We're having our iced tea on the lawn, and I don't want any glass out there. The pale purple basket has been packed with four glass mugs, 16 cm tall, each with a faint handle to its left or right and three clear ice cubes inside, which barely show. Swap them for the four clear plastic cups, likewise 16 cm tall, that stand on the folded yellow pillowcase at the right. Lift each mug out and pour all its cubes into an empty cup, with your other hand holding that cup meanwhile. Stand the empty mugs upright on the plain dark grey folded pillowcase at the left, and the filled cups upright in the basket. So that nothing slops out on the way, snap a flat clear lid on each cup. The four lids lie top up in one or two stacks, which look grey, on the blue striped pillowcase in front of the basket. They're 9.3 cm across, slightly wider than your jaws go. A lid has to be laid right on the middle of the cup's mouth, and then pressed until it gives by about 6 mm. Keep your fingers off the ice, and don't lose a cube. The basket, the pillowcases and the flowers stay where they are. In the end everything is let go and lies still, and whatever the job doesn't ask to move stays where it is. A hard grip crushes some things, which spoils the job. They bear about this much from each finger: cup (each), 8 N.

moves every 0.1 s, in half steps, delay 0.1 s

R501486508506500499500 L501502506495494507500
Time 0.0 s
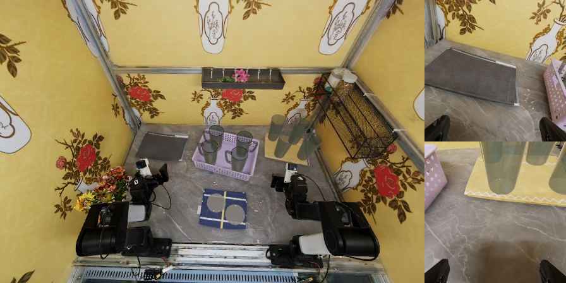C550 R590705366508549587599503489091 L432689373508520598597476497090

R502470518511498498500 L504504512492486514500
R507432542522498496500 L532494517492484521500
R511394564536498494500 L551482521495480528500
R514364585547496492500 L585478515496480527500
R516356592551498489500 L601480509496476527500
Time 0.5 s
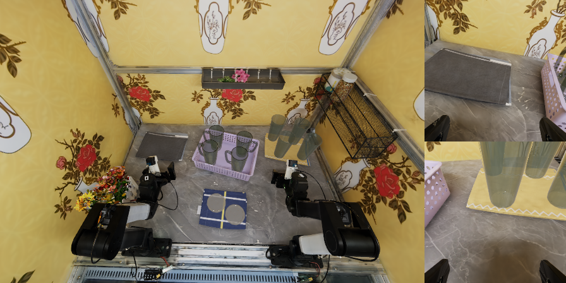C550 R591696373508540591599503490091 L445687376506523597599485497090

R515382584543498491500 L615488500496478524500
R513416572533498491500 L616498495494476523500
R512458550519498494500 L616502488495476518500
R508480535512498496500 L621500487496478517500
R504482522509500497500 L612500490496482512500
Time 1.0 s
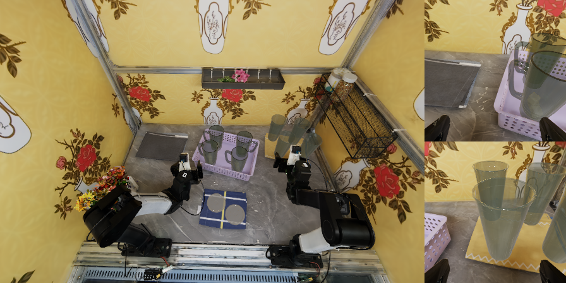C550 R593685385508525597600501491091 L479683375504524597600496496090

R503478517508500499500 L604504494498484510500
R504474512509500497500 L571512503497486508500
R502474511509500497500 L552516509497490508500
R503476509508500499500 L518520513497490508500
R503476509508500499500 L502518514498492506500
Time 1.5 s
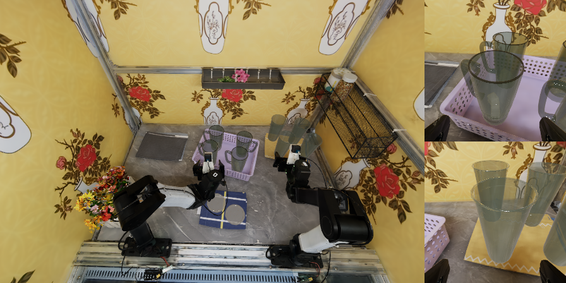C550 R593685386508524597600501491091 L498684376501524597600499499090

R501480508508500499500 L494514508499494504500
R503486507506500499500 L494508505498494503500
R503492502 L496502502
R502498501 L496502502
L496504502
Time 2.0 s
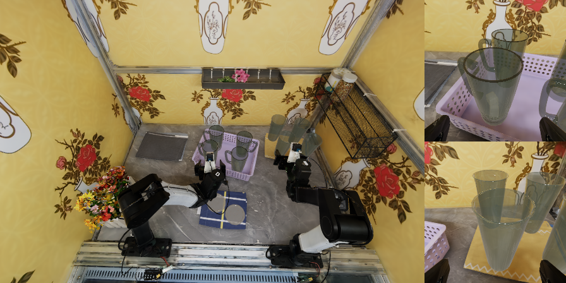C550 R593682387508521597600500491091 L498685376500525597600500500090

L493504503
L496504502
L497504500
L497504500
hold
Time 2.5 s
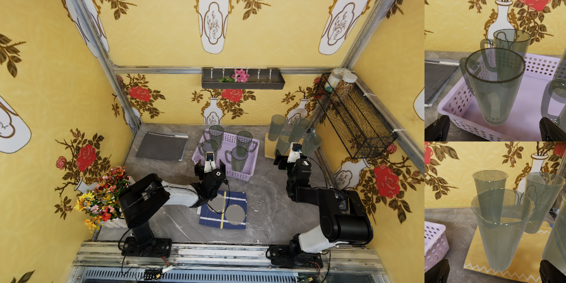C550 R593682387508521598600500491091 L498685377498525597600501502090

hold
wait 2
R502506504 L501504506
R503508509 L500508510
R508516523 L502514526
R515520535 L501516537
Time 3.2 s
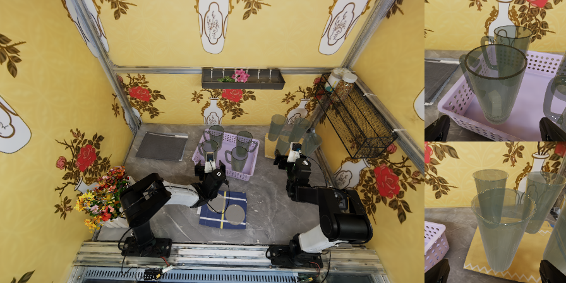C550 R593683389508522597600501492091 L498687377497526596600502502090

R518520547 L503516551
R520516555 L509516557503506495500
R515506562 L511508564503508495500
R511502564 L512500567505508496500
R508498559 L514492564505508496500
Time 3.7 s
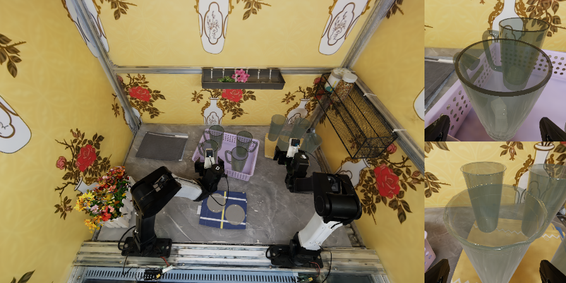C550 R597687400508522597600501491091 L496693389494527596600502505090

R508500552 L513490558505510496500
R505504538 L514490544502510497500
R504508525 L509492533501508498500
R502514511 L511492520501508498500
R500518503 L509498511500508500500
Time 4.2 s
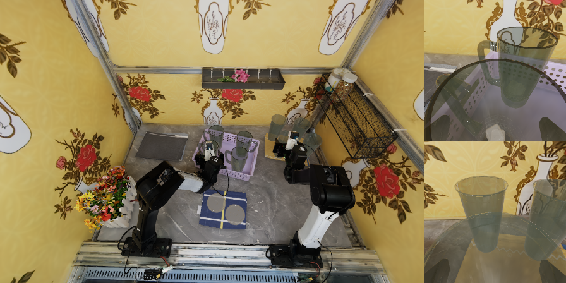C550 R598685409508518598600501492091 L497691397496525597600500505090

R501520498 L507502505500508500500
R501520498 L507502505500506500500
R501520498 L505500503
R501518498 L505500503
R501510498 L505498503
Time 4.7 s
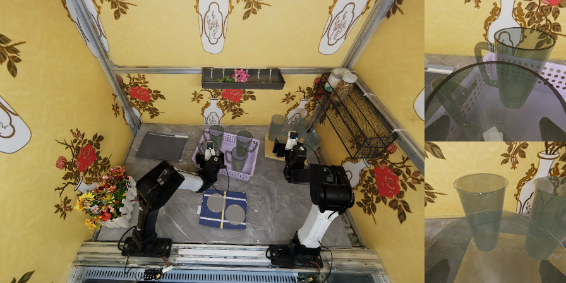C550 R598687409508521598600501492091 L497692397497526597600501503090

R501504498 L503498502
R501500498500500500489 L502498501502502501477
R501500498500500500489 L502498501502502501477
R501500498500500500494 L500500500500500500488
L498500499500500500489
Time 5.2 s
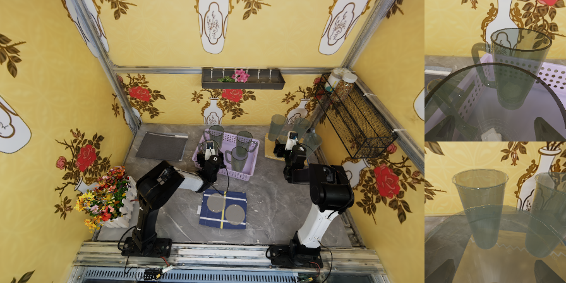C550 R598687409508521597600501492080 L498691397499525597600501501079

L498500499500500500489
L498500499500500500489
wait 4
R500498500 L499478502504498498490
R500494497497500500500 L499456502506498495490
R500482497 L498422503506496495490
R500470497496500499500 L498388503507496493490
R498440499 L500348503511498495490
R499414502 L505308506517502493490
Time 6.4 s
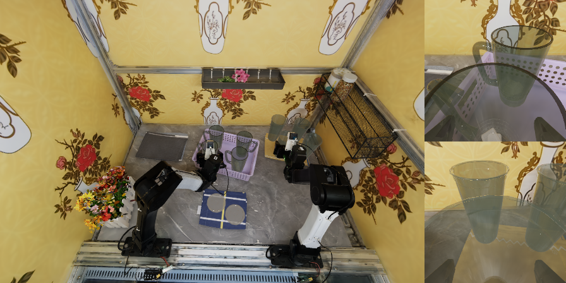C550 R598686408508526596600500492080 L497687396498530595600507500079

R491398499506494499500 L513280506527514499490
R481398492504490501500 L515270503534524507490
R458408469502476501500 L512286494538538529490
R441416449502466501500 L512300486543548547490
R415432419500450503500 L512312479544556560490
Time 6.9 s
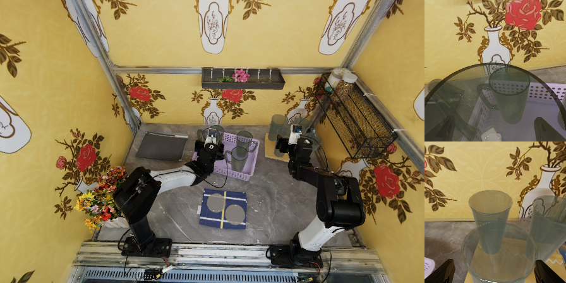C550 R594670405500523597600501500080 L499664396511522597596522484079

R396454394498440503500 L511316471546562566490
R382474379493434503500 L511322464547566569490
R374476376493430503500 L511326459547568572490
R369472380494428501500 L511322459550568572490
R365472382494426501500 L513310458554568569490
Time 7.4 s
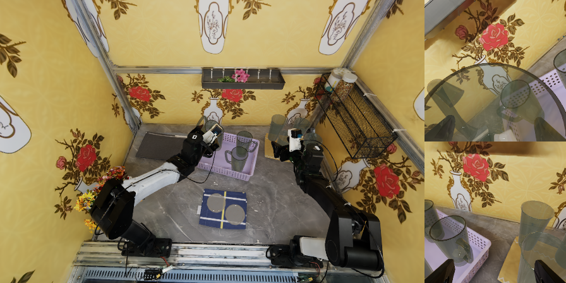C550 R576659384465521591593501535080 L498649393537523590563565457079

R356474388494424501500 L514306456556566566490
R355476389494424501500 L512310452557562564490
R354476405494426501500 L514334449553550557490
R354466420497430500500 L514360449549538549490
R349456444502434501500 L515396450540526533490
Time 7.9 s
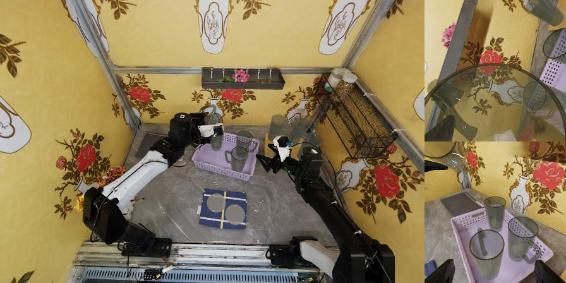C550 R545651365425521563564502577080 L499632390556531577510590457079

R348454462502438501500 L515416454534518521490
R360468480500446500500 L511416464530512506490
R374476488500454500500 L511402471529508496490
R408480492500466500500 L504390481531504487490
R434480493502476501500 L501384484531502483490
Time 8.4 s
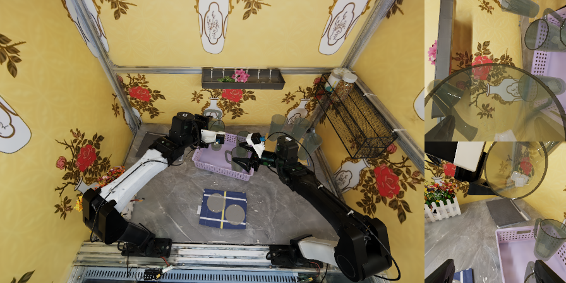C550 R521647362409521537538502592080 L500636387556538574495590457079

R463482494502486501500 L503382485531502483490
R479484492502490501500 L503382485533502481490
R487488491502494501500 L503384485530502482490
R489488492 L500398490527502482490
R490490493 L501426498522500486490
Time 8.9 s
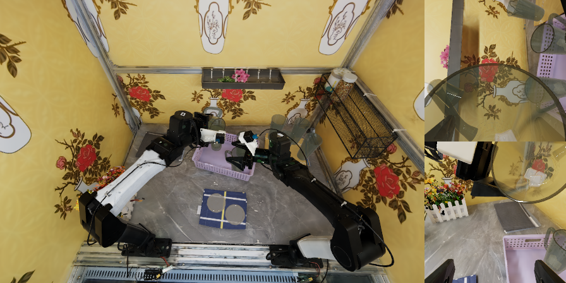C550 R518646362408520533534502594080 L501626384559530575499593464079

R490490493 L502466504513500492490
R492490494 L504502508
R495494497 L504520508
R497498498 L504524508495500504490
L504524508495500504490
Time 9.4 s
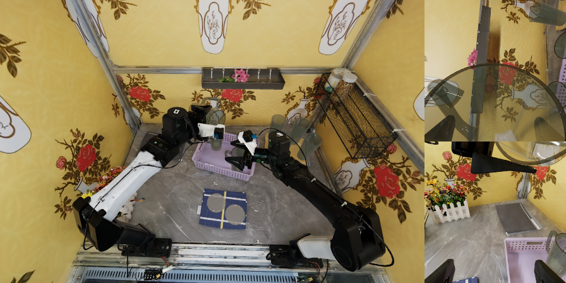C550 R517645362407520532533501595080 L501619384560521577503596472079

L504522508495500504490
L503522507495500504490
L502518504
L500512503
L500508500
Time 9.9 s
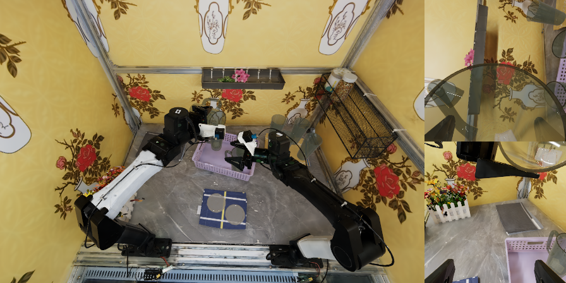C550 R516645361407520531532502595080 L501620385560522577502596471079

L498508499
R516504509500510500510 L498508499
R532508517503518500510 L498508499
R569522531504538501506 L500508500
R603536540504556501500 L498508499
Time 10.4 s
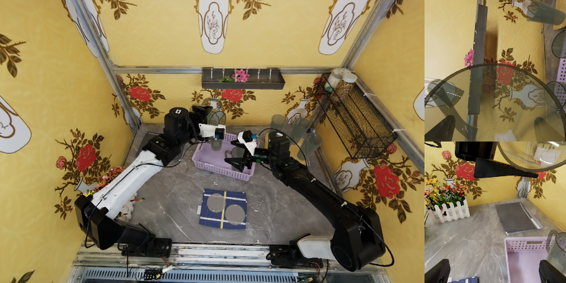C550 R518647362408520535536501593089 L501621385560522577502596471079

R641546552506574502500 L498506499
R659544559509584504500 L498504499
R669548562509588504500
R675546561512590504500
R676542559512592504500
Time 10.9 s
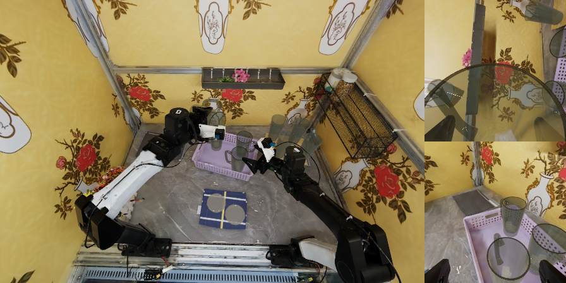C550 R547661371435523572574501567089 L501622385559524577501595470079

R678540556515592503500
R680538553515592503500
R683544552515592503500
R671550549512586504500
R659546545512580504500
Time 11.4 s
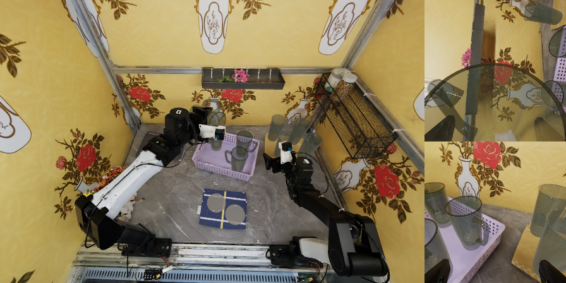C550 R578676382480524595598500520089 L501622385559524577501595469079

R626534539512564501500
R601524534512550501500
R567504527512532501500
R546488525513522502500
R531474515514514500500
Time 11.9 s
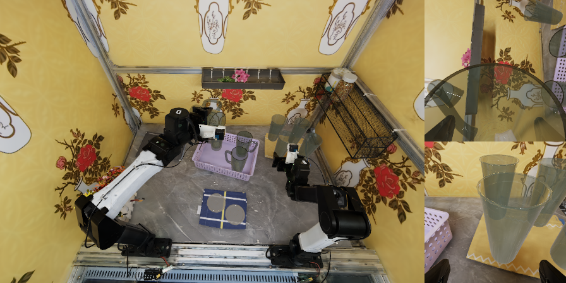C550 R592687389505526596600499496089 L501622385559524577501595469079

R524476507513512502500
R522480500510510502500
R522484500509510501500
R522486500509510501500
R522486500509510501500
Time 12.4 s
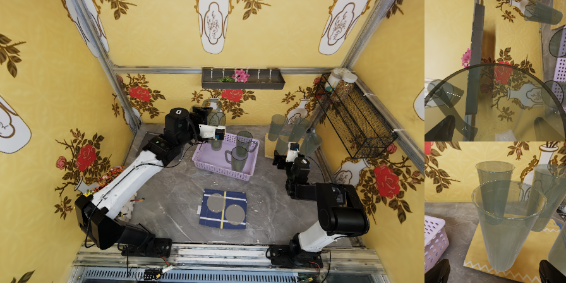C550 R593685390506524597600499494089 L501622385559524577501595469079

R518490498506508502500
R511494498504506501500
R505498496
R502502497
R500506497
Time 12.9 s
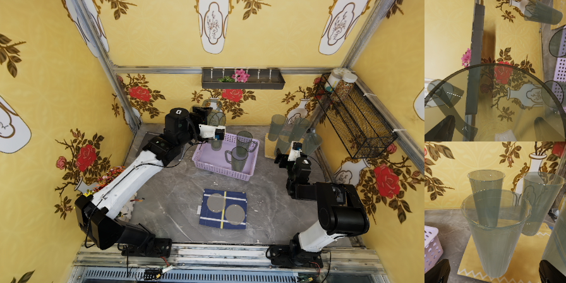C550 R595683390510520598600500490089 L501622385559524577501595469079

R498508496
R498508496
R498508496
R498506496
R498504499
hold
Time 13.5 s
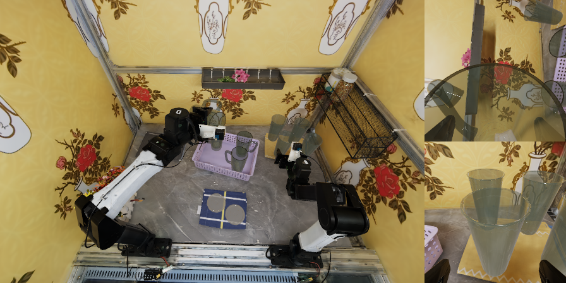C550 R595684390510520597599500490089 L501622385559524577501595469079

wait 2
R499504504
R500506510
R503510524
R504508537
R508498555
R510490566507500500500
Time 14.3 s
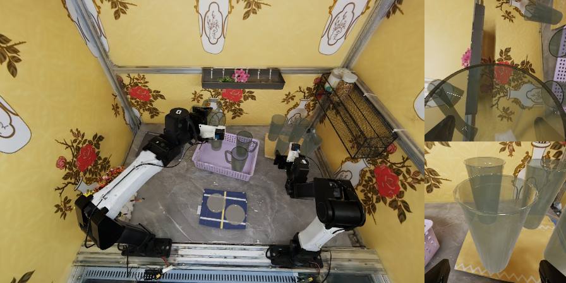C550 R596689394510524597599500490090 L501622385559524577501595469079

R510484570508500499500
R508484572507498500500
R509484565
R509486557
R506494543
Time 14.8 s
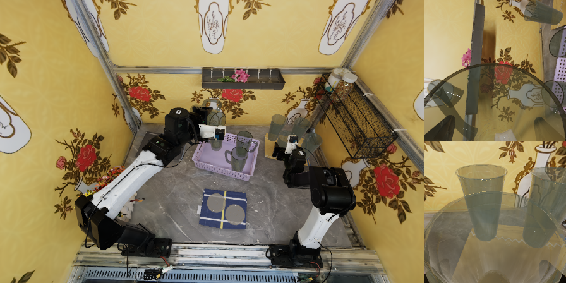C550 R597687406510520597599500490090 L501621385559524577501595470079

R504500532
R502504518
R502502511
R501500508
R501498508
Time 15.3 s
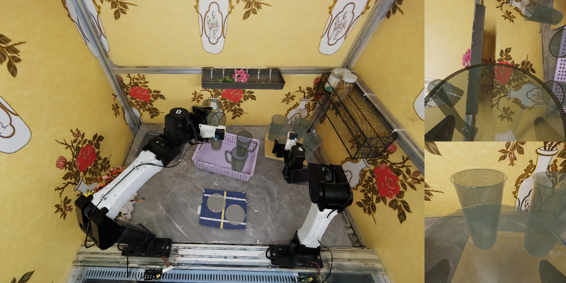C550 R598688409510521597599500489090 L501621385559524577501595470079

R500498510
R500498510
R500498507
hold
R499502502498500499490
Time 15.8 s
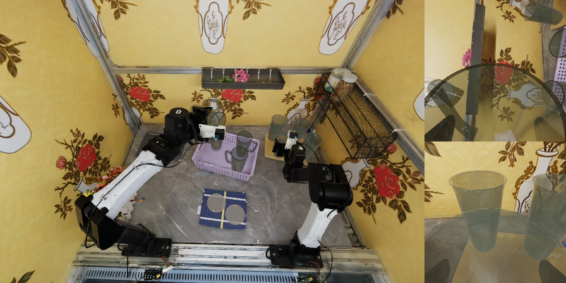C550 R598687410510521597599500490090 L501621385559524577501595470079

R497502500500500500490
R499500502500500500494
hold
hold
hold
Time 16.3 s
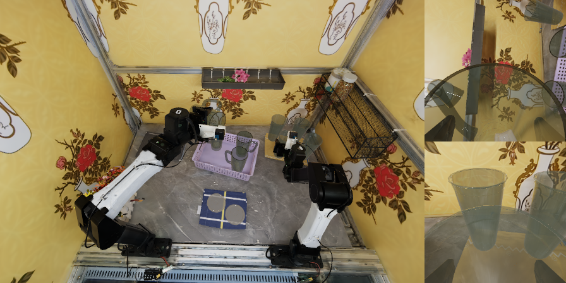C550 R598688410510521597599500490080 L501621385559524577501595470079

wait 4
R500496500
R500494497498500499500
R500482497496500499500
R500468497
R500442497
R498416496501500498500
R489402492503494500500
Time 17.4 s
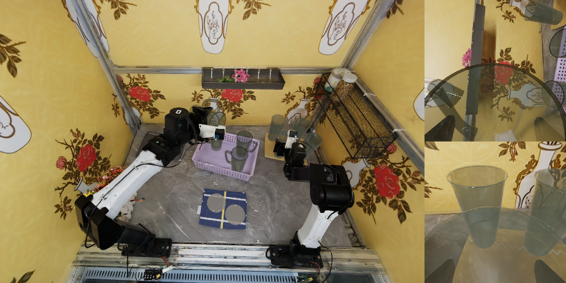C550 R598685410510525596599500490080 L501621385559524577501595470079

R480402486503490500500
R455414464502476501500
R433428446500464500500
R404442418500450500500
R381460398497440500500
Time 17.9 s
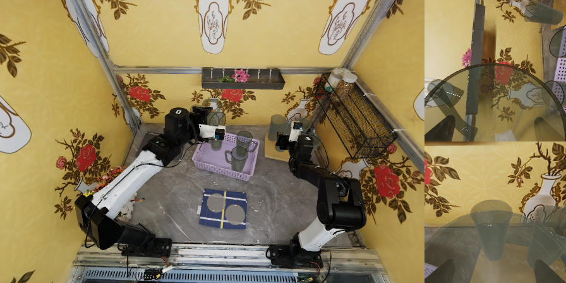C550 R592666405498521598600502502080 L501621385559524577501595470079

R364476383494434498500
R358480382494430498500
R361480378495432497500
R366484375494432498500
R367484373495434497500
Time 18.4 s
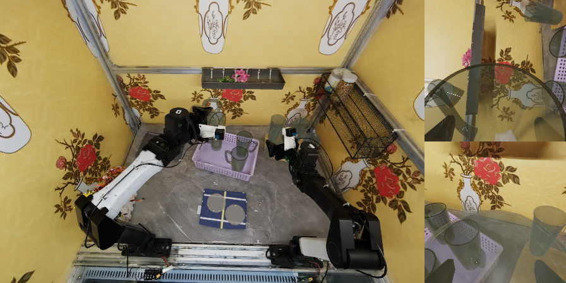C550 R567657384460520589592503540080 L501621385559524577501595470079

R368484374495434497500
R364484388497432498500
R362486401497432498500
R356484427497430498500
R352470446501428498500
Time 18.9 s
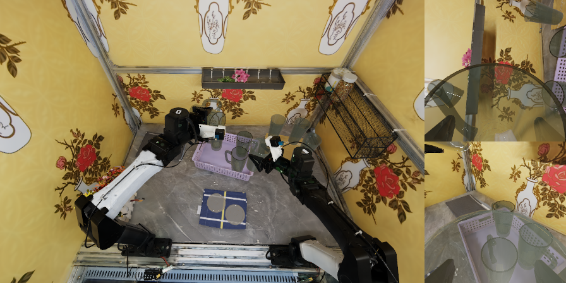C550 R540652365427521565567504575080 L501621385559524577501595470079

R365466469504432498500
R378474479504438498500
R411480484504454498500
R435484484504466498500
R465488483504480501500
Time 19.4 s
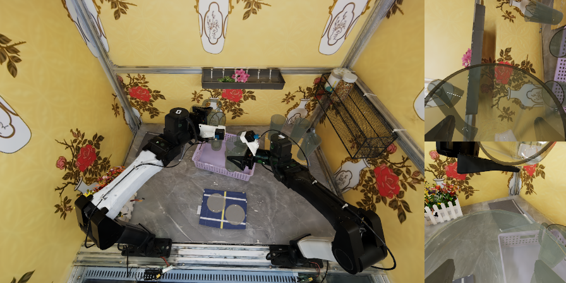C550 R517646364409521535536503593080 L501621385559524577501595470079

R483492486503488500500
R493498485503492500500
R494498488503494500500
R494498488503494500500
R495498489503494500500
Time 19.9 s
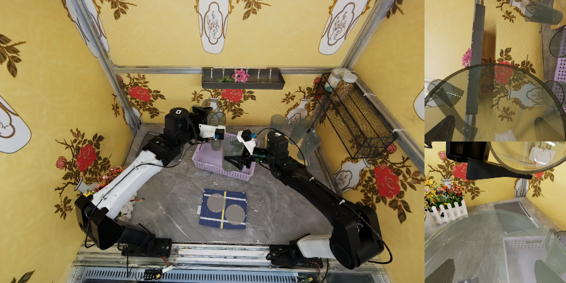C550 R516646363408520533534503594080 L501621385559524577501595470079

R495498489503494500500
R497498493
R498498496
hold
hold
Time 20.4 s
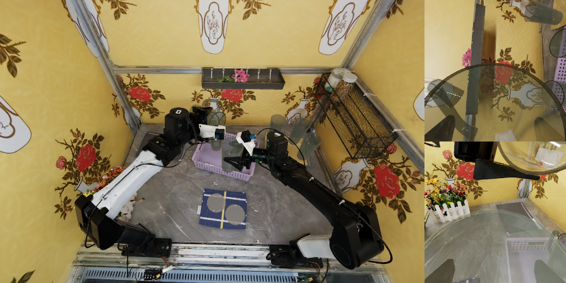C550 R515646362407520531532502595080 L501621385559524577501595470079

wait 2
L503500500502498501490
L504500498505496503490
L511498488510496507490
L518496481515498510490
L524496473520498514490
L526494469523498516490
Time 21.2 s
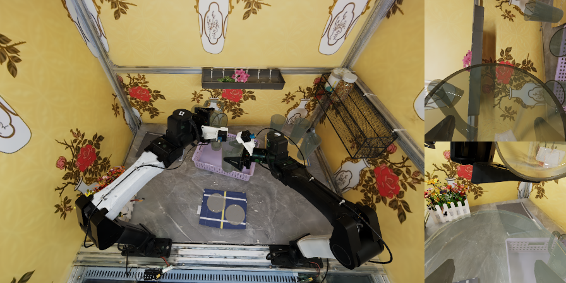C550 R515646362407520531532502595080 L504621382558523578497596474079

L522496472525496520490
L519498477525496520490
L510502485525496520490
L504504491525496520490
L499502494523496519490
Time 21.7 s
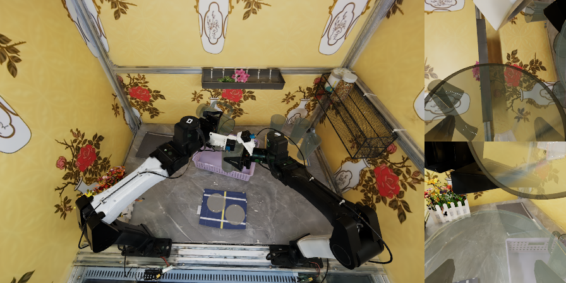C550 R515646362407520531532502595080 L509620377557518580486598488079

L499500494522496518490
L499496494520498517490
L500496493520498517490
L502498494519498515490
L503500492519498515490
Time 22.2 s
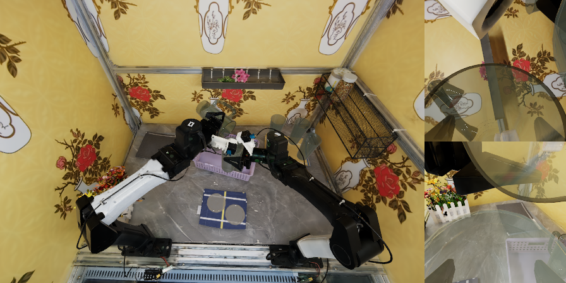C550 R515646362407520531532502595080 L510618376555515582476597499079

L503504492517498514490
L503504492517498514490
L502506494514498512490
L502506494513500509490
L501506496508500506490
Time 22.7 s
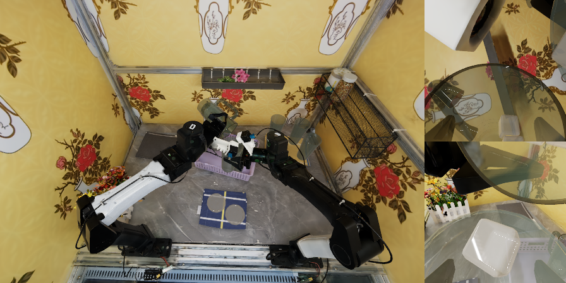C550 R515646362407520531532502595080 L511617375554511583469595507079

L499508494505500503490
L501508496
L501510496
L501510496
L501512496
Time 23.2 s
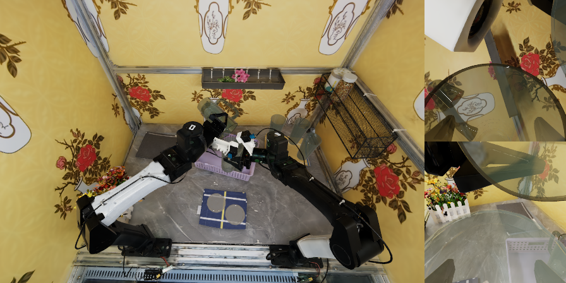C550 R515646362407520531532502595080 L511617375554510583468594509079

L500512497
L498508499
hold
hold
hold
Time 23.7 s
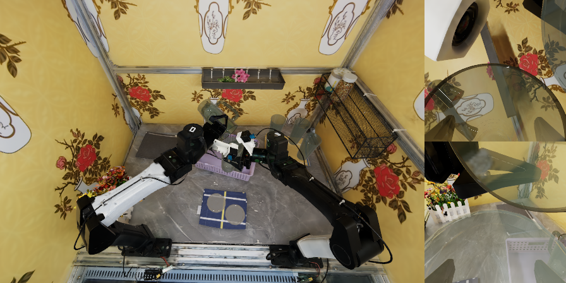C550 R515646362407520531532502595080 L511618375554510584467594509079

hold
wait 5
L494500508495502494490
L489498516488502486490
R497500505502504501500 L470500535480502469490
R492500511503508500500 L452504554473498454490
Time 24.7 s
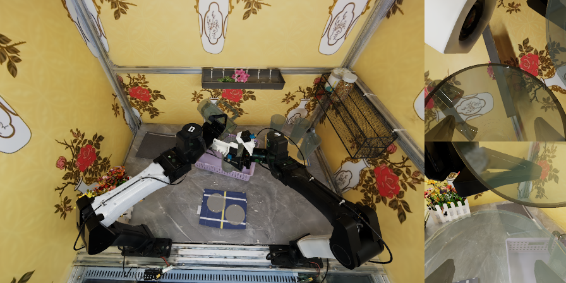C550 R515646362407520531532502595080 L509618376555510583472596507079

R479506534504522501500 L430522573466492437490
R468512556503534502500 L420538580464490426490
R460526592500554503500 L416562583462488418490
R461536622499572502500 L416570583466486413490
R470536645499590504500 L418574582467484411490
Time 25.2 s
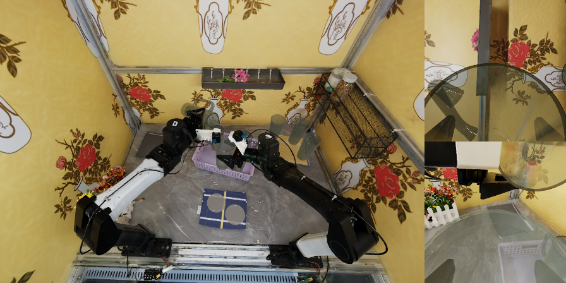C550 R507650370414522546547500588080 L489628392545509589511598485079

R481528657504600505500 L422580587468484409490
R479530649504602508500 L422588592467484411490
R474538635506598509500 L419594592465482410490
R468560602506582509500 L417596591465482410490
R465578575506568509500 L417596588465480410490
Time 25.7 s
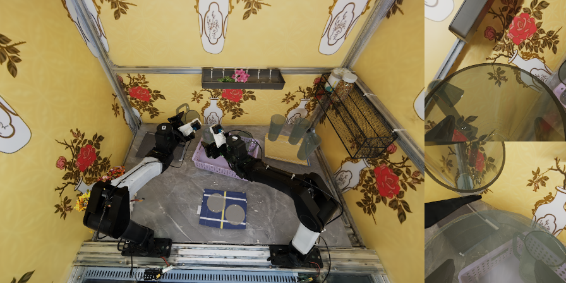C550 R492663394450523584586498552080 L468649412530510595564571472079

R478594548506550509500 L417598588465480410490
R486598534505534511500 L414602589464478412490
R502588521505522511500 L415600590466478413490
R509578516506514509500 L417588591470478413490
R511560508504510508500 L428576582479482425490
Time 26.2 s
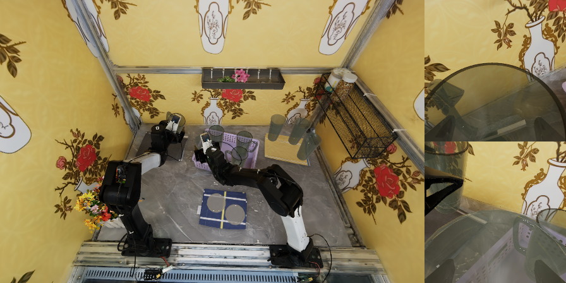C550 R488682399463522590592498539080 L448672427519522596594525476079

R510556502502508504500 L441574571486486436490
R512546501500506503500 L465572551492492453490
R511540498499506502500 L483572535494496467490
R512534496 L497560522498500479490
R512534496 L501546516499504487490
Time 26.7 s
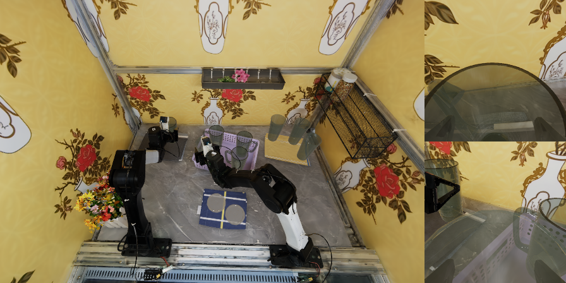C550 R488685400463520591593499538080 L442687434516525595598503483079

R512534496 L501534513499504492490
R511536495 L500532510499504494490
R511536495496504499500 L499528509496502495490
R511536495496504499500 L499528509496502495490
R509532497 L498524506496502495490
